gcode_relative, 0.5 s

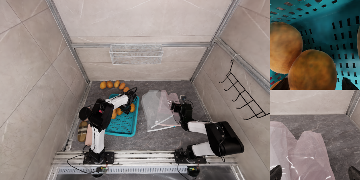R 374 -300 122, 94 -13 -32, -13 -99 5, 92. L 355 176 49, 20 34 -92, -38 -84 -40, 74. Camera -128 60 879, 65 0 -76, -1 -100 -1

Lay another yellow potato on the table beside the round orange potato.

T2 G91 G1 X0.2 Y0.8 Z0.5 A0.4 B0.1 C0.3 S57.5
